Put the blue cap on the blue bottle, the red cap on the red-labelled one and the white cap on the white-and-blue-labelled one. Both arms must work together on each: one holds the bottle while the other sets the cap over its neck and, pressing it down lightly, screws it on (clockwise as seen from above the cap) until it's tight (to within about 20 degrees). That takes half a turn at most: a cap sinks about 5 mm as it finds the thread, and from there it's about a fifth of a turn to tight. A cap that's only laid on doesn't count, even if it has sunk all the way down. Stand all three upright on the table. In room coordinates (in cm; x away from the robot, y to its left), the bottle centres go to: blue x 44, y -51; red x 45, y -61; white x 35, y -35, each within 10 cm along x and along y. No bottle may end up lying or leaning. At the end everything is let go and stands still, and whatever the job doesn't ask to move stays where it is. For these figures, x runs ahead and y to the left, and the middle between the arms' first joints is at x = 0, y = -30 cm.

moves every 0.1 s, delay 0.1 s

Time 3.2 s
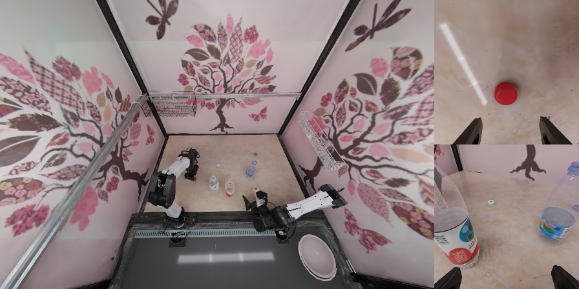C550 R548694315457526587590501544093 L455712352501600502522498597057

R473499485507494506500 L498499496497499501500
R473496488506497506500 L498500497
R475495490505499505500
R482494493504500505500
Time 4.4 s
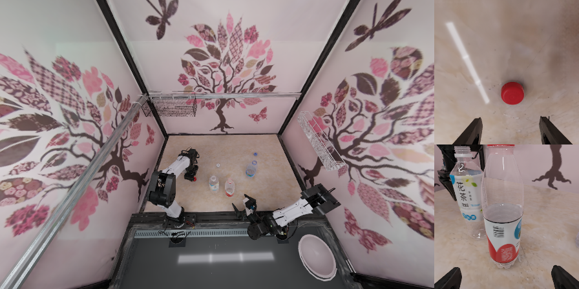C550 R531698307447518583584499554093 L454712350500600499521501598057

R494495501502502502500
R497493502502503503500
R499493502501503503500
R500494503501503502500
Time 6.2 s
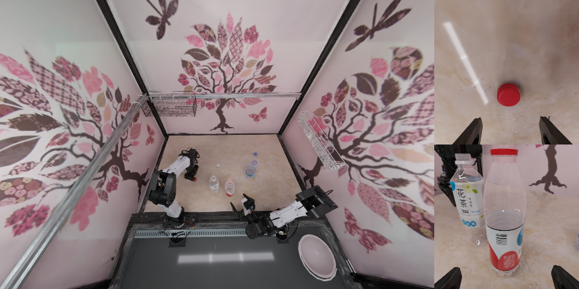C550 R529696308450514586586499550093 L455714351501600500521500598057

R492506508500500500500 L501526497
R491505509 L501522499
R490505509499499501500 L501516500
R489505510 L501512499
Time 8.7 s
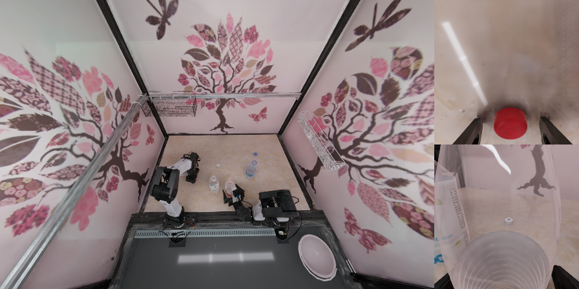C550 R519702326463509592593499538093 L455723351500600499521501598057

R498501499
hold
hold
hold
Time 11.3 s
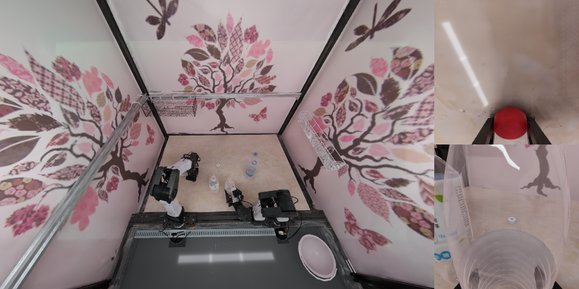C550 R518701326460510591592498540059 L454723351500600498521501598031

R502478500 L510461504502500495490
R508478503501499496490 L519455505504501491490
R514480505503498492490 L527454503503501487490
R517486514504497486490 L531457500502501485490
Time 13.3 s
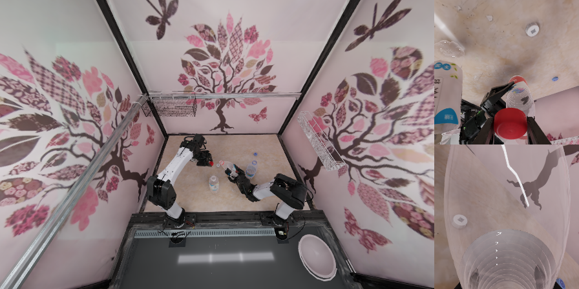C550 R526700363469524592568438539059 L489676358551585508521478595031

R495496507503499501490 L515475501502501490490
R494493506503499503490 L514478501502502491490
R492491504503498504490 L513479501502502491490
R492491504503498504490 L513480501502502491490
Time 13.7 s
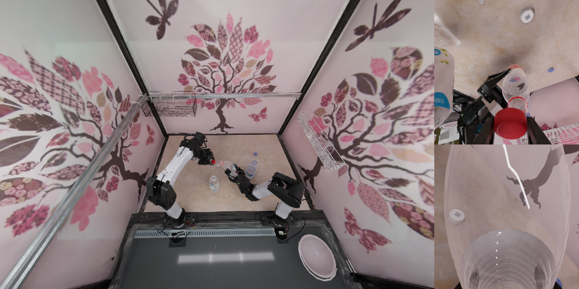C550 R527701364471525592566435538059 L492672358556582509520476595031

R492492504503499504490 L513482500502502492490
R493492504502499504490 L513482501502502492490
R494493503502499504490 L513481502502502492490
R496495502501499503490 L511482503502501492490
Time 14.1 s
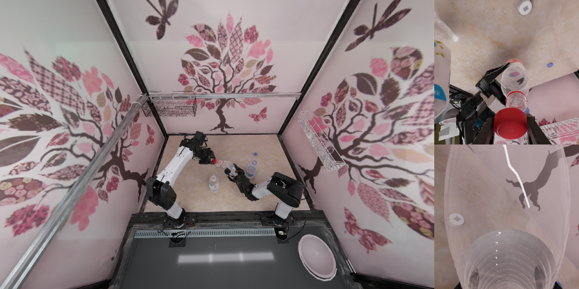C550 R525700364469523592567436538059 L494669358558581509520475595031

R498498501 L509485502502501493490
L508488501502501494490
L508488501502502494490
L508488501502502494490
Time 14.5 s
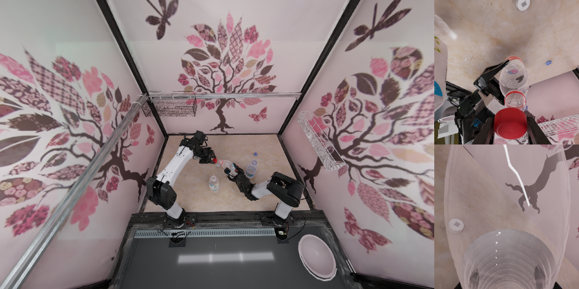C550 R525699365468521592568437538059 L495668358559580509519475595031

L507488501502502494490
L506489502503501495490
L505491502503501497490
L503494502
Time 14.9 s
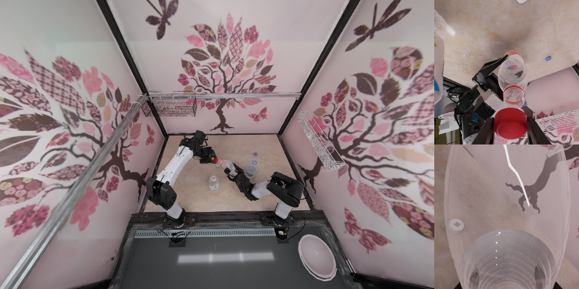C550 R525699365468521592568437538059 L496667358562578509520474595031

L501495501
L500498500
hold
hold
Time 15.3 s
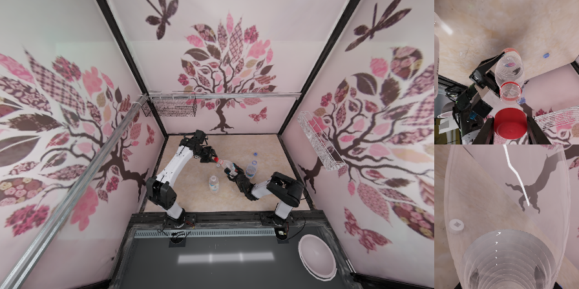C550 R525699365468521592568437538059 L497666359563577509520472594031

hold
L502504500500500500506
L506508501
L510514502
L512520502
L511522503
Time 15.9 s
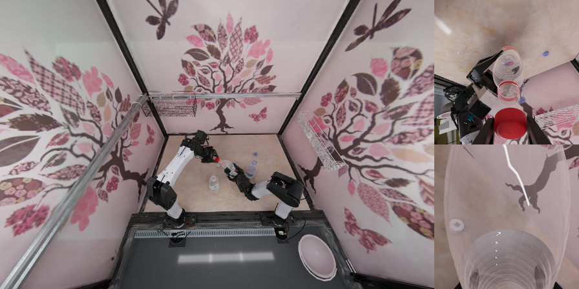C550 R525699365468521592568437538059 L500667359564576510520471594031

L510521505
L508522506
L507524506499498502500
L505525505499498503500
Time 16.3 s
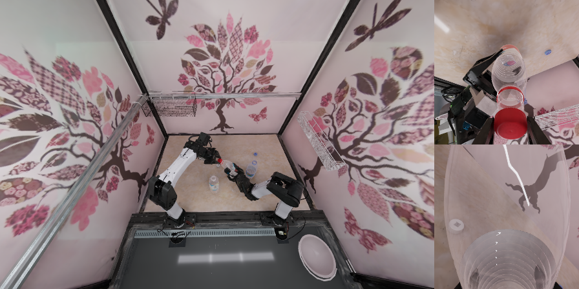C550 R525699365468521592568437538059 L503670358566575510520470593031

L504524505498498503500
R499498499 L503520504508510504500
R498496499 L502518502517522506500
R497495499 L501517501531538508500
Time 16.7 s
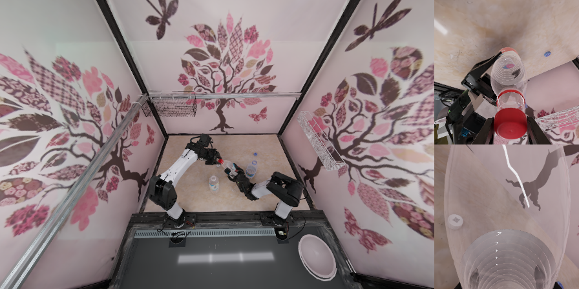C550 R526701365470523592567437538059 L504672359565575511523467592031

R497495499 L501517500541550510500
R497495499 L501517500547558511500
R497495499 L501516500551562511500
R497495499 L501516500552564511500
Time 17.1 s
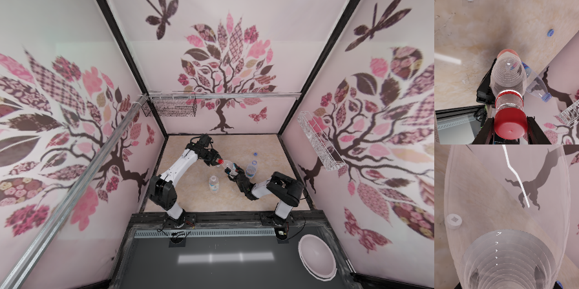C550 R526701365470523593568437538059 L504673359565575511559441556031

R497495499 L500516500553565512500
R498495499 L500517499553565512500
R497496499 L500517499553566512500
R497496499 L500517499553566512500
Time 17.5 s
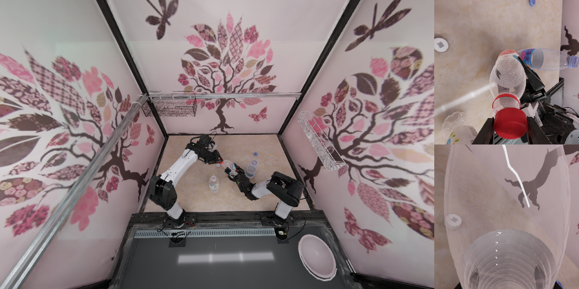C550 R526700365471523593568437537059 L504673360564576512576438481031

R497496499 L501515500553567511500
R498497499 L501515499552567511500
L500515498552567512500
L500515499552566512500
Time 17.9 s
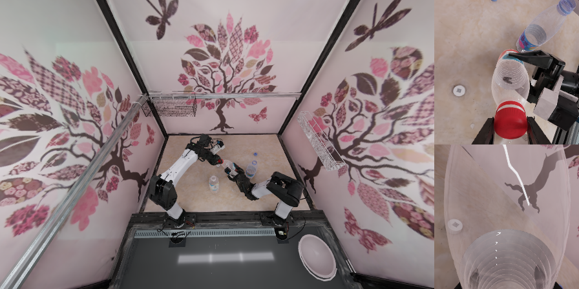C550 R525699365468521593569438538059 L504674360564576512547473416031

R503502500 L499514500553566512500
R503503500 L499513501553565512500
R503503501 L499513501553565512500
R503502501 L500513501538548509500
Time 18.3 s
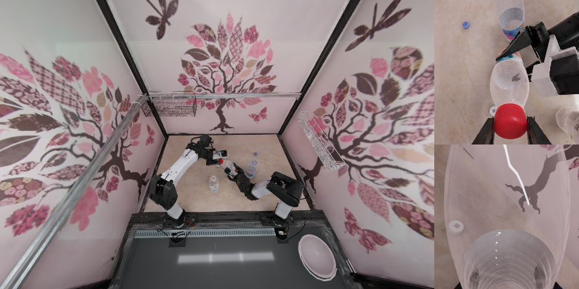C550 R524699365468521592568438538059 L504674360564576512489524404031

R503502501 L500512501523531506500
R503502501 L498507500511517504500
R502502500 L497502500505509503500
R502501500 L496498499501505503500
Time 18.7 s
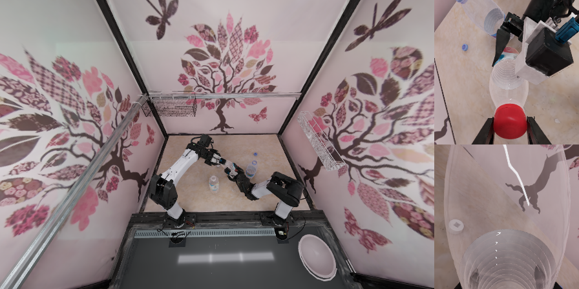C550 R525699365468521592568438538059 L504674360564576512460546421031

R501502500 L496495498500503502500
R502505500 L496497498499502502500
R502507500 L496501498
R503508500498501497490 L496502499
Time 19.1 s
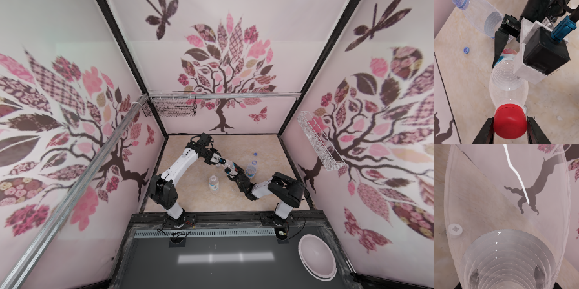C550 R524697365467519592569438537059 L504672360564576511457547423031

R503509500498501497490 L497503499
R503509500498501497490 L497503499
R503509500498501497490 L497503499
R503508500498501497490 L497503499
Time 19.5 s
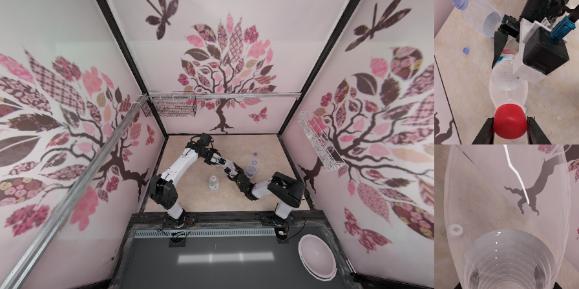C550 R524697365467519592569438538059 L504672359564576511456547423031

R502508500 L497502500
R502507500 L498501500
R502506500 L498501500
R502506500
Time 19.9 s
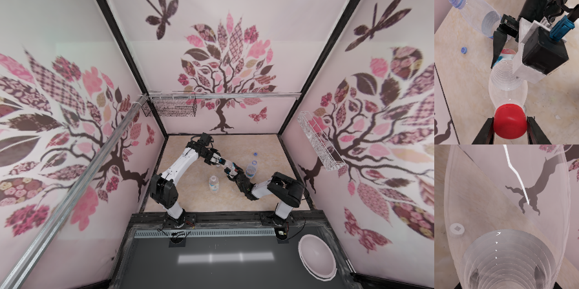C550 R524698365467520592569438538059 L503673360563577510456546423031

R502505500
R503505500
R503505500
R503505500
R503505500
R503505500
R503504500
R503504500
R503504500
R503504500
R503504500 L499499499500500500516
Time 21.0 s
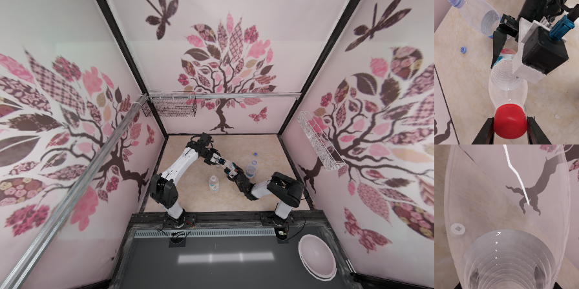C550 R523698365467520592569438538059 L503673360563577510455546423031

R503503500 L498498499500500500516
L499497499500500500510
R491479502505498509490 L503496500
R487472503507497513490 L499489499
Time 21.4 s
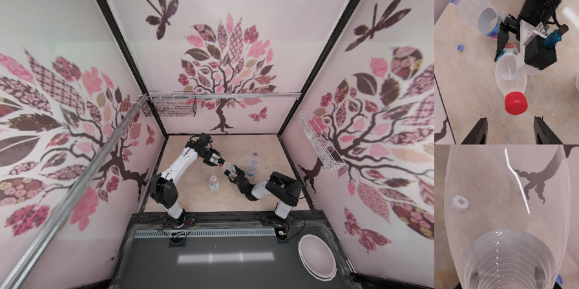C550 R528706364473530592561432540059 L501673359562578509456544422046

R487472503507497513490 L494484499
R486465507505498513490 L487476498
R485461511503499512490 L483470496502502498500
R487454516500501511490 L484470493502502498500
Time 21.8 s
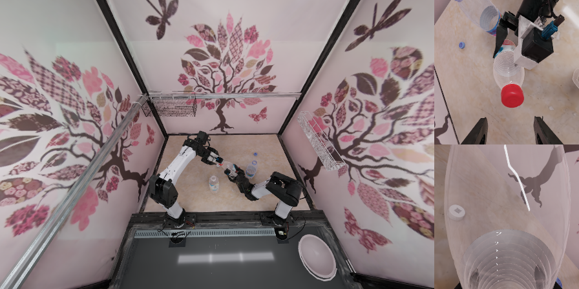C550 R526701365471525592565435538059 L498669360561578510456544421046

R491457517496502508490 L487474491501503498500
R496474512494501504490 L494484490500503499500
R501479511491500502490 L499491492486488496500
R506482512490500501490 L503497494474472494500
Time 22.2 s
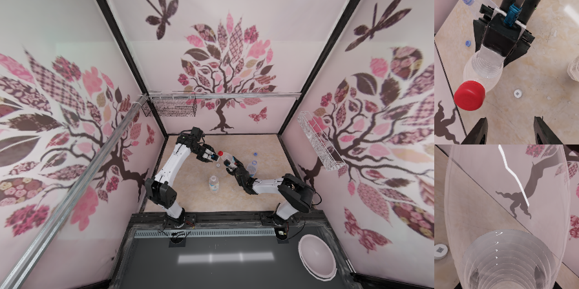C550 R523685371471520594573442535059 L492662359562578511457545422046

R506483511491500502490 L504497496473469494500
R508477512492500504490 L505497498466460493500
R511478513490499504490 L505497499460453492500
R509484510491498503490 L505497500468461493500
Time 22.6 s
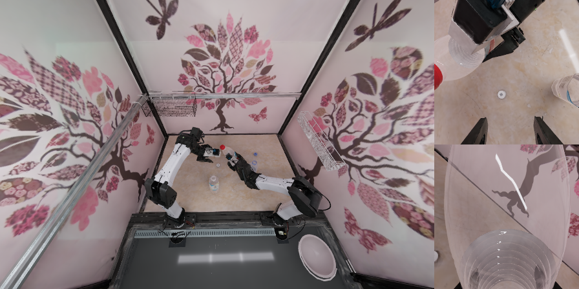C550 R526678376473526593575446537059 L492662358561578509485522404046

R513482511492498505490 L506497501465456492500
R515483510491497506490 L506498501460451492500
R522481514491497507490 L506498501468461493500
R525476515492497509490 L506498501480474495500
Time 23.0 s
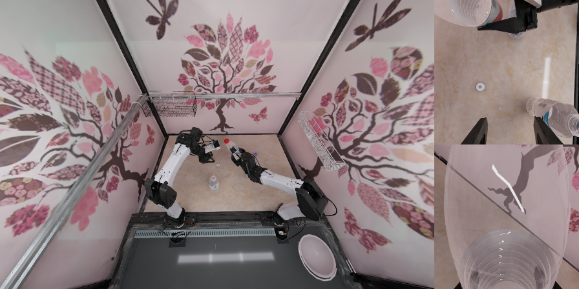C550 R533672381474531591578451539059 L492662357562578508528488405046

R526477513492496510490 L505498501490487496500
R525481511491495510490 L505498502495493497500
R526485510492495510490 L505498502498496498500
R527487508492494510490 L505498502
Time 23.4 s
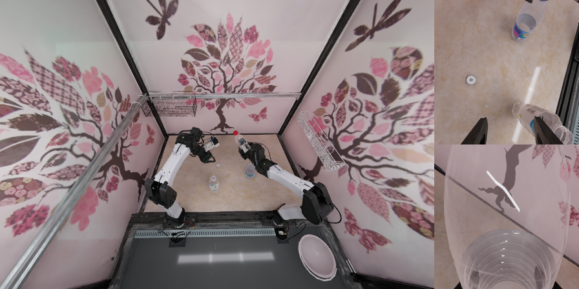C550 R545665388473534590583461540059 L492662357562578508542476413046

R529491506493494511490 L505498502
R529491506494494512490 L504498502
R529493504496493512490 L503499502
R528494503498493512490 L503499501
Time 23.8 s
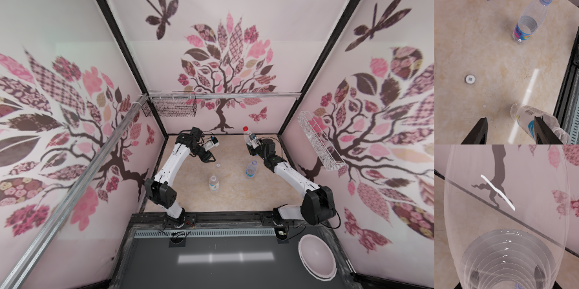C550 R559664392471538588586471541059 L492661358562578509545474414046

R528497502499493512490 L502500500
R527501500500493512490
R525509499502493512490
R524515498502494511490
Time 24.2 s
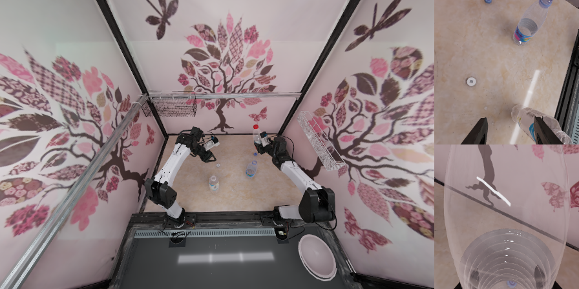C550 R573664394468537587589480541059 L493661358563577510544475414046

R522520498504494511490
R521521500505495510490
R520526500506495510490
R520526500507496509490
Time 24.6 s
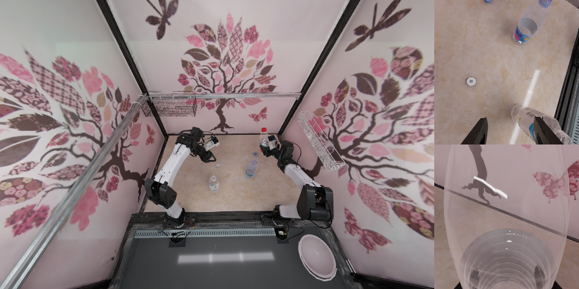C550 R584672394465533588591488540059 L493661358563577509544475414046

R519525500508496508490
R519523499509497508490
R519523499510497507490
R520523498510498507490
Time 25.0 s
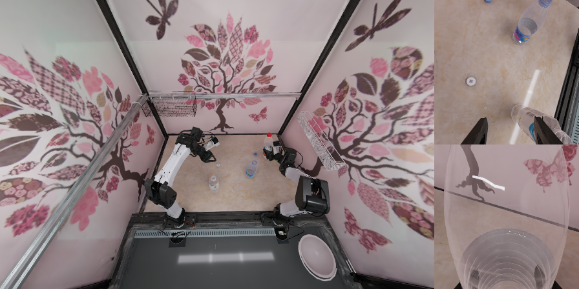C550 R593683394465528589592494538059 L493661358563577509544475414046

R520523498510498506490
R519520498510498506490
R511511498509497504490
R507508497508497503490
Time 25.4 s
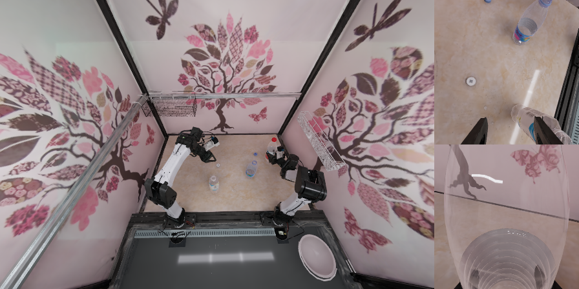C550 R602694393466521592594499535059 L493661358563577509544475414046

R504506496508496502490
R505512495505497503490
R503512495503497503490
R499510495502497502490
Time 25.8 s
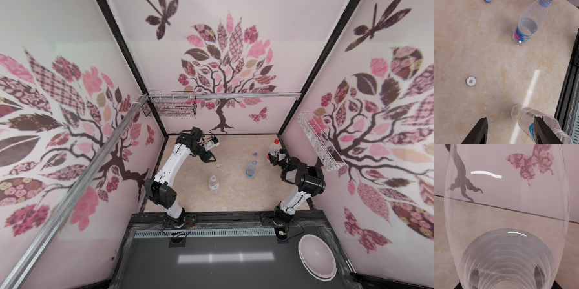C550 R606697393466515593594498534059 L493661358563577509544475414046

R497509496502497502490
R496512495501497502490
R497515495500498502490
R497512495
